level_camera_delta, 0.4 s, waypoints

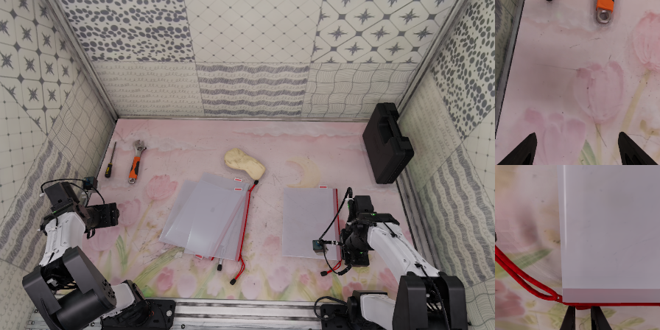R 288 911 283, -3 100 2, 6 -1 100, 12. L -456 856 395, -6 87 48, 99 -1 14, 74. Camera 946, -1 83 56, 100 1 0

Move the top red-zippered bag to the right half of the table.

R502516495497496502513 L500500500500500500499
